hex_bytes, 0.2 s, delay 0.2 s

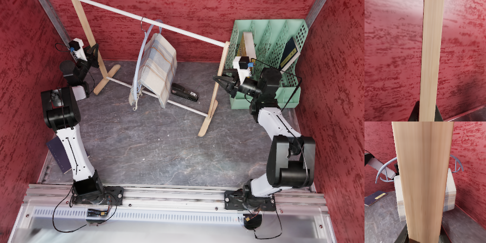R 133 621 534, -89 -1 45, 45 2 89, 27. L -401 707 780, 39 -22 90, 91 -4 -40, 13. Camera 941, 0 88 48, 100 0 0

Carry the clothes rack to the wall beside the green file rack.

8087FD802800800800C1A80B7FE805800800800EE8
